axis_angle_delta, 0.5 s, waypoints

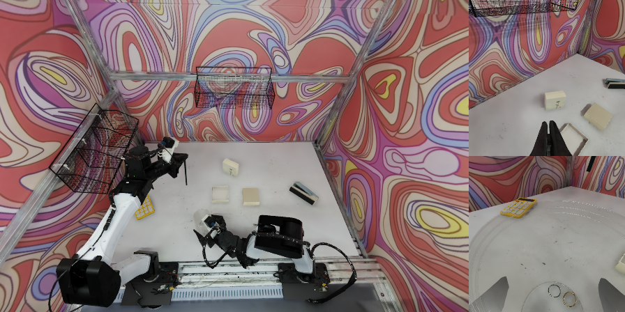R 175 112 71, 63 75 -21, 76 -65 0, 91. L 355 182 319, 73 -63 -26, -65 -76 2, 5. Camera -142 -6 911, 65 -1 -76, 0 -100 2

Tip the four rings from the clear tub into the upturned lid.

right position: 0.1 0.0 0.1; rotation: 0.96 -0.21 -0.16 0.2; gripper: 7.3
left position: 0.0 0.0 0.0; rotation: -0.07 -1.00 0.01 0.1; gripper: 0.1
